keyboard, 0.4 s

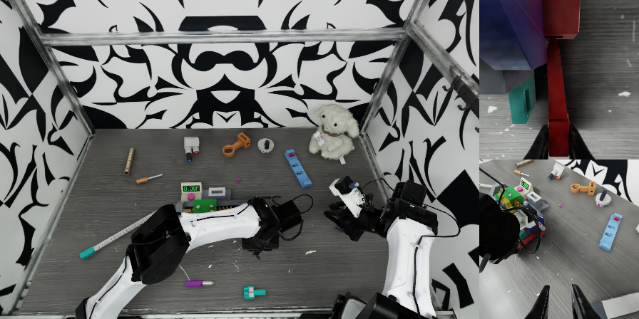R 241 665 377, -58 59 55, 68 -2 74, 21. L 56 838 363, -1 98 21, 100 1 2, 16. Camera 861, 0 77 64, 100 0 0

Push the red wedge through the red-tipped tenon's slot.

L> d2 f1 s20 x16
